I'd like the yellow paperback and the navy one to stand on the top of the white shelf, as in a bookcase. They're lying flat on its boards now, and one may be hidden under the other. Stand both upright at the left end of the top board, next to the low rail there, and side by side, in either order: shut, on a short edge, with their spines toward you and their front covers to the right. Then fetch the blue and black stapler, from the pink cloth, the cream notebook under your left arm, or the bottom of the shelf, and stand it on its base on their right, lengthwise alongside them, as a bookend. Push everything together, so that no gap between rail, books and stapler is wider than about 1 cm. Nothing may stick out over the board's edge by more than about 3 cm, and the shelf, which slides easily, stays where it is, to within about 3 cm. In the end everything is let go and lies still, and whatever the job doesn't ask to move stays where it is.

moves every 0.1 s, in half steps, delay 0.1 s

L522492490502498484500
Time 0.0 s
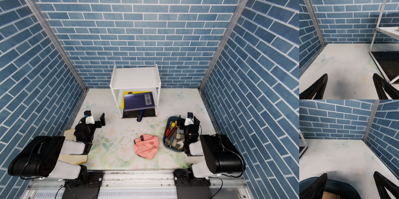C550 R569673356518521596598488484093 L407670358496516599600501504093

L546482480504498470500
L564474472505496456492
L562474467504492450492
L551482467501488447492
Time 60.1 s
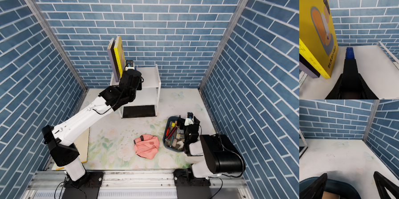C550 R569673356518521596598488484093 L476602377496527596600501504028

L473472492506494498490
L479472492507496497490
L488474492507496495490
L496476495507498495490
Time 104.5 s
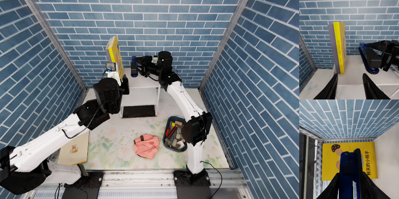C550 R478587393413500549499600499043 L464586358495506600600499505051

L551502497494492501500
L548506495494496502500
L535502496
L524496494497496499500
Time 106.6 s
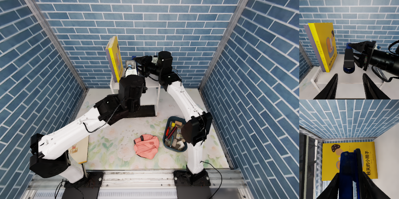C550 R478587393413500549499600499043 L481584359493509599600498507051

hold
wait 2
L498502525
L495504548
L496506545
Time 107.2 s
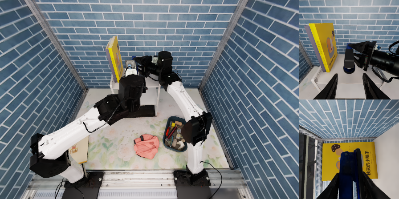C550 R478587393413500549499600499043 L481584359492509599600498508051

L494508553
L499502548
L501496548504506498500
L502498545504506498500
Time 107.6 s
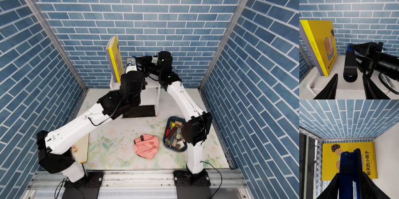C550 R478587393413500549499600499043 L480586366491510599600498509051

L501498539502506499500
L503496532
L501494528
L499496527
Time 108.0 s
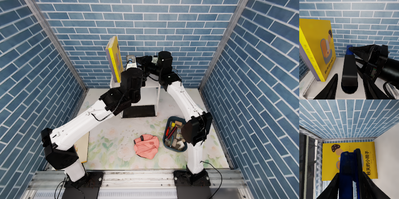C550 R478587393413500549499600499043 L480586371492509599600497509051

L499498529
L499500529
L499502522
L500500515502504504495
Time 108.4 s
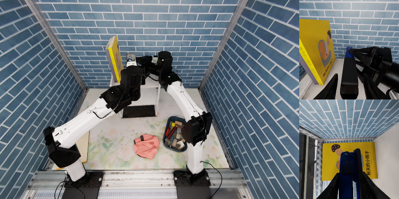C550 R478587393413500549499600499043 L480586374492509599600497508051

L498498512501504502495
L498498512
L498498512
L498498512
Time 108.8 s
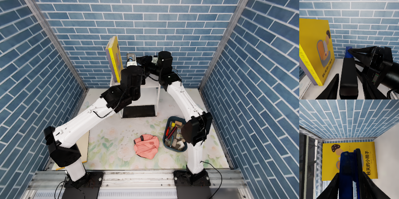C550 R478587393413500549499600499043 L480586374493510599600497508047

L498498510
L501498506503502501460
L503498503503500501460
L503500501502500499473
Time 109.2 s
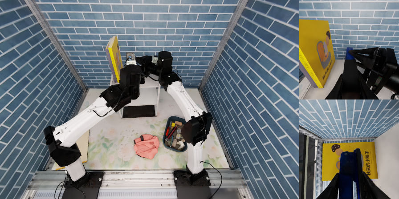C550 R479587393413500549499600499043 L480586375493509599600498507027

L502502499500500500473
L502502499500500500473
hold
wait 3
R500502500500500500534
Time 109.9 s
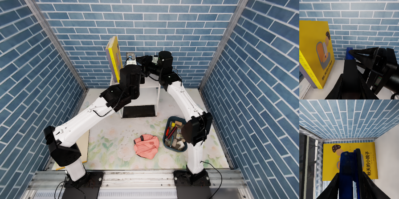C550 R479586393413500550499600499043 L480586376493509599600498507028

R498502501500500500534
R498502501500500500530
R497504497
R494506496
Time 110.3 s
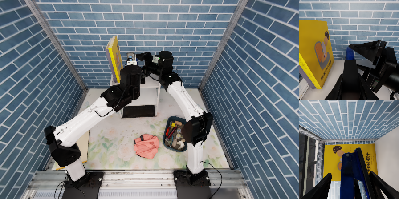C550 R480586394414499551499600500076 L480586376494508599600498506028

R495506498
R495506498
R495506498
R495506498
R497506497
R497504497
R497502497
hold
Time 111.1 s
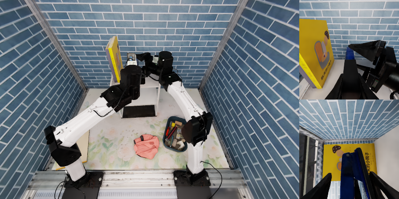C550 R479587393414499550499600500076 L480586376494509599600498506028

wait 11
R520502487
R541502474
R563500464
R578492468 L500496500
